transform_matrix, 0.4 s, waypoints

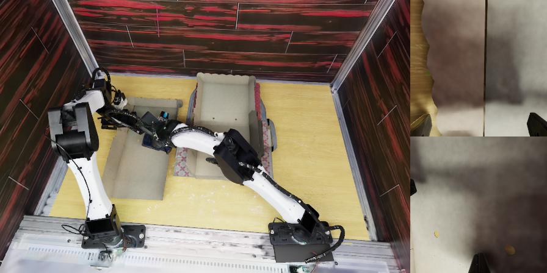R 360 213 16, 38 40 -83, -8 -88 -47, 0. L 440 334 22, 18 -18 -97, -6 -98 17, 89. Camera -173 2 889, 54 0 -84, -2 -100 -1
right matrix: 0.920 -0.081 0.382 0.360 -0.245 -0.881 0.404 0.213 0.304 -0.466 -0.831 0.016; gripper: 0.000
left matrix: 0.982 -0.064 0.178 0.440 -0.031 -0.983 -0.182 0.334 0.187 0.173 -0.967 0.022; gripper: 0.089

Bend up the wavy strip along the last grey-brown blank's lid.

right matrix: 0.926 -0.077 0.370 0.358 -0.232 -0.888 0.397 0.211 0.298 -0.453 -0.840 0.008
left matrix: 0.980 -0.068 0.185 0.445 -0.034 -0.983 -0.179 0.313 0.194 0.169 -0.966 0.024
